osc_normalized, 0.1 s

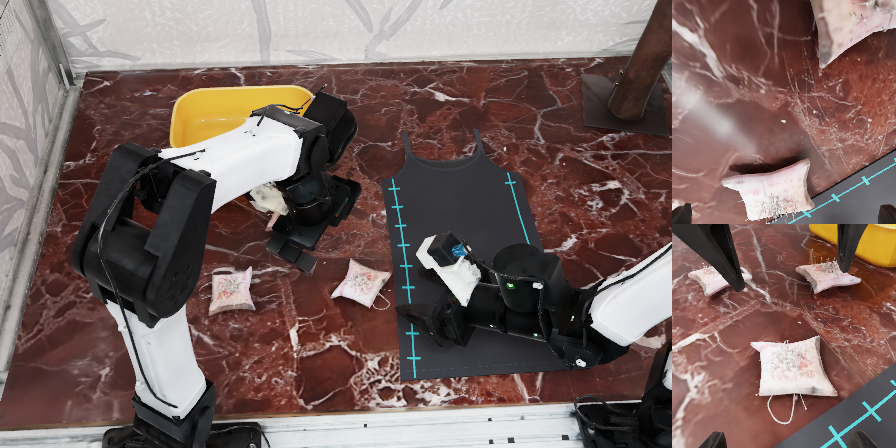R 188 -10 65, 50 76 -42, 84 -54 0, 66. L 270 115 81, 10 -18 -98, 81 -55 18, 93. Camera -315 130 883, 61 -3 -79, -5 -100 0

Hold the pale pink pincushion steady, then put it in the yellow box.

[0.001, 0.003, 0.001, 0.000, 0.000, 0.000, -0.39, -0.024, -0.047, -0.034, -0.051, 0.080, 0.044, -1.00]
